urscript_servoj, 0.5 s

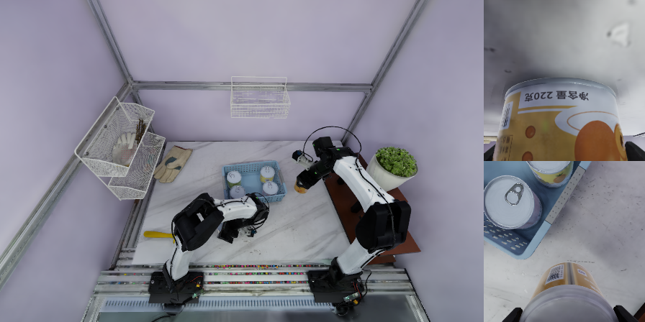R joints 8 97 88 -64 -10 -31, 362 -217 172, 25 22 -94, 66 -75 -1, 66. L joints -54 115 74 -76 -26 42, 206 138 40, 13 58 -80, -97 23 2, 87. Camera -122 68 892, 63 -2 -77, -1 -100 1
servoj([0.1471, 1.6867, 1.5364, -1.1211, -0.1805, -0.5426]) # right
rq_move(65) # right
servoj([-0.9504, 2.0090, 1.2953, -1.3270, -0.4585, 0.7314]) # left
rq_move(1) # left

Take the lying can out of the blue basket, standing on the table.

rq_move(100) # right
servoj([-0.8011, 1.6909, 1.2833, -1.3434, -0.2435, 0.9179]) # left
rq_move(0) # left
